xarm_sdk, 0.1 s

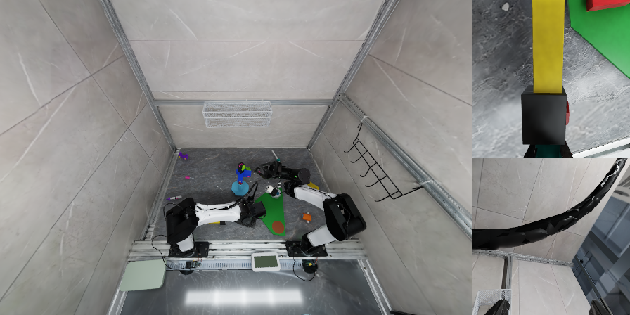R 278 -49 355, 3 97 25, -38 -22 90, 67. L 126 3 74, 16 -11 -98, -30 -95 6, 16. Camera -122 65 910, 65 -1 -76, -1 -100 0
right.set_servo_cartesian([278.0, -48.7, 354.9, 74.2, 21.1, 172.6])
right.set_gripper_position(597)
left.set_servo_cartesian([126.1, 2.8, 74.0, 176.6, -10.7, -16.9])
left.set_gripper_position(141)

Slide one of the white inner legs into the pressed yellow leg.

right.set_servo_cartesian([278.1, -48.5, 354.7, 74.3, 21.0, 172.6])
right.set_gripper_position(607)
left.set_servo_cartesian([130.3, 8.4, 52.1, 179.9, -12.9, -15.6])
left.set_gripper_position(0)
